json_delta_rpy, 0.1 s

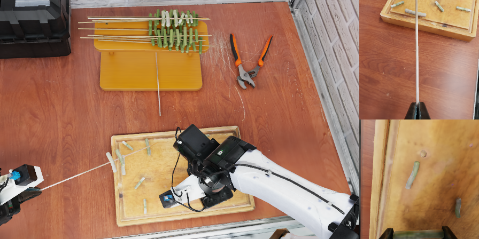R 167 -156 61, 0 0 -100, 93 36 0, 46. L 161 226 104, 27 -65 -71, -93 -38 0, 1. Camera -4 -5 872, 40 -11 -91, -5 -99 10

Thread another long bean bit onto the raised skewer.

{"right": {"position": {"x": 21.2, "y": 14.1, "z": 5.8}, "rotation": {"roll": -0.4, "pitch": 0.1, "yaw": 0.1}, "grip": 0.48}, "left": {"grip": 0.00}}
